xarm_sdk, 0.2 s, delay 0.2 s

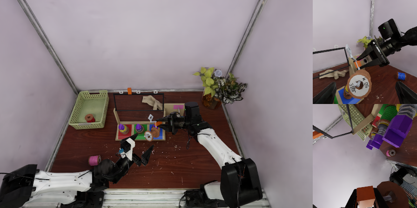R 304 -76 240, 22 92 -33, -66 -11 -74, 21. L 186 -5 274, 76 -64 11, -64 -76 3, 90. Camera -112 -68 900, 63 0 -77, -1 -100 -1
right.set_servo_cartesian([304.5, -76.5, 239.7, -113.9, 35.7, -28.1])
right.set_gripper_position(190)
left.set_servo_cartesian([185.8, -4.9, 274.0, 14.4, -83.3, 125.6])
left.set_gripper_position(824)

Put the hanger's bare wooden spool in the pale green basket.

right.set_servo_cartesian([296.4, -70.9, 250.3, -112.9, 36.6, -24.1])
right.set_gripper_position(0)
left.set_servo_cartesian([185.8, -4.9, 274.1, 14.3, -83.5, 125.7])
left.set_gripper_position(835)
